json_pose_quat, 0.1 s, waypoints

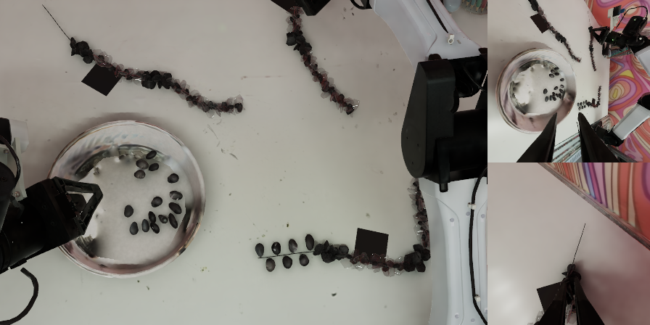R 608 -153 20, 44 48 -76, 73 -68 -1, 9. L 219 123 154, 54 -53 -65, 10 -73 68, 27. Camera 1 2 853, 34 -8 -94, -4 -100 7
{"right": {"position": [0.608, -0.153, 0.020], "rotation": [0.142, -0.860, -0.371, -0.319], "gripper": 0.009}, "left": {"position": [0.219, 0.123, 0.154], "rotation": [0.337, 0.897, 0.147, 0.245], "gripper": 0.027}}

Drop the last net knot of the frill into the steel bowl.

{"right": {"rotation": [0.148, -0.860, -0.370, -0.318], "gripper": 0.036}, "left": {"position": [0.220, 0.123, 0.154], "rotation": [0.336, 0.897, 0.147, 0.246], "gripper": 0.028}}
